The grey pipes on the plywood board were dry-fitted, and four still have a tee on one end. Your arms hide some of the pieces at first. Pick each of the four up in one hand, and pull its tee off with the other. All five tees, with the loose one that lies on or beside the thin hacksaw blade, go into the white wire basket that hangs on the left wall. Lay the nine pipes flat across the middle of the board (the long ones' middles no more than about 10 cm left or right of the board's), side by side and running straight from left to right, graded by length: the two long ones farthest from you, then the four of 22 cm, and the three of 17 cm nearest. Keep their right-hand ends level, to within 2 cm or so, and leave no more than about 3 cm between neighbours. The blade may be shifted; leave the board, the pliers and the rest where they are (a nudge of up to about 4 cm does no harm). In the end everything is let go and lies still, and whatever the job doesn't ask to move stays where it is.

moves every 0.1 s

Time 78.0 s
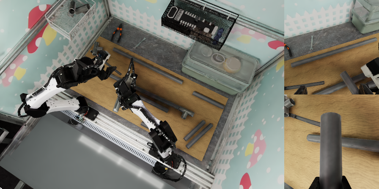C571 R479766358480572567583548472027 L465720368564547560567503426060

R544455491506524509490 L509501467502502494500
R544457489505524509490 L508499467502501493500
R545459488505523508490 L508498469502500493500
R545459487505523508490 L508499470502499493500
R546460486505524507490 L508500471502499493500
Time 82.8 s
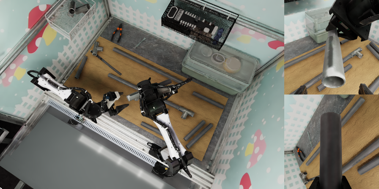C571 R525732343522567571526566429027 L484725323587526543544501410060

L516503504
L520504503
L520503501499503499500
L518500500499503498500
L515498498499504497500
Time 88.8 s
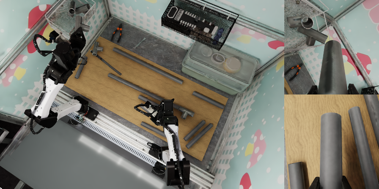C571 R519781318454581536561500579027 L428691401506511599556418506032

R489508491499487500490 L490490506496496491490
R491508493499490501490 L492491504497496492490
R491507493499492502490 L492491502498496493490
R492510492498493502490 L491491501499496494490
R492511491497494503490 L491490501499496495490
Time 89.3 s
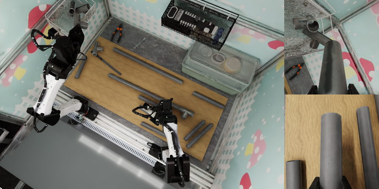C571 R518784318454582532554497584027 L426691405502516599551415513032

R492511491497494503490 L491489502499496495490
R492510492497494503490 L492489501500496495490
R492507492497495503490 L493491499500497495490
R492504492497496503490 L495492497501498496490
R492502492497496504490 L496491496501499497490
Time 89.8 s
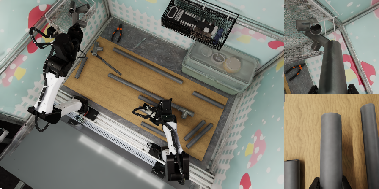C571 R518786318453583531552497585027 L425691406500518598549414516032

R493502491497497504490 L496490496501499497490
R493502491497497504490 L496490496501499497490
R493502491497497504490 L496490496502498497490
R494502492497498503490 L497492496502499498490
R495501494497498502490 L498496498
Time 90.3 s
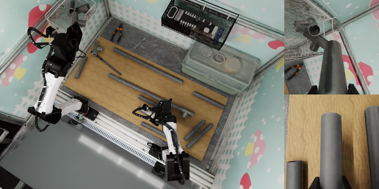C571 R516786317451582529550499587027 L424689406500517598547413515032

R497501495 L498497498
R499501496 L498497498
R500501498 L499498498
L499498499
hold
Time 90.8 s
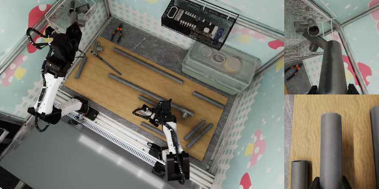C571 R516787316450582527549502587027 L424688405500517599547413515032

hold
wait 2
L493499509497495497490
L486497517494492494490
L481498523491489492490
L482503525489489491490
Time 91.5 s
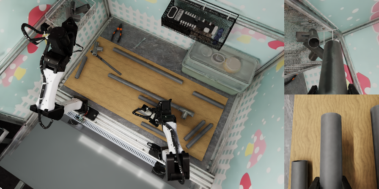C571 R516787316450582527549502587027 L419684411491519598540411521032

L486512524487491492490
L487513521487492492490
L487513519487492492490
L488513519488492492490
L489514518488493492490
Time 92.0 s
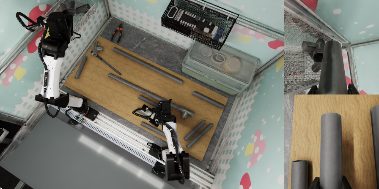C571 R516787316450582527549502587027 L413683419482531593528411535032

L489515517488493492490
L490518515488494493490
L492519513489495494490
L496524508488497495490
L499526506487499496490
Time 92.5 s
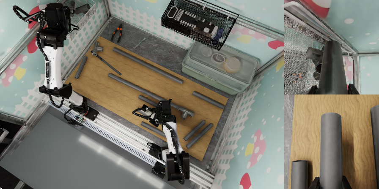C571 R516787316450582527549502587027 L408686425476542588517413546032

L501528505486500496490
L501530505484500496490
L501531505483501496490
L501532504483501496490
L501531502484501497490
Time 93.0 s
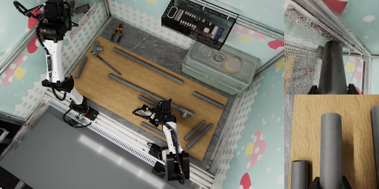C571 R516787316450582527549502587027 L407692428478555581513419558032

L501529501485501497490
L501524500488501498490
L501522500489501498490
L501519500491500499517
L501515501493500499517
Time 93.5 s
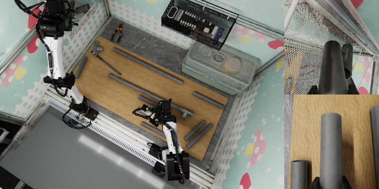C571 R516787316450582527549501587027 L407695428480561576511424564040

L501514501494500499516
L501516500493500500500
L501518501493500500500
L501518501493500500500
R500504500 L504507491497503502500
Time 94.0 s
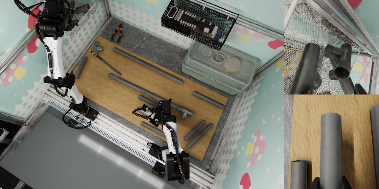C571 R516787316450582527549501587027 L407695428480562576511424564048

R500507500 L508494481501505504500
R500509500 L509485477505506505500
R500512499 L510470471510508506500
R501516497500501501490 L510463469513509508500
R501516495 L507466475512507508500
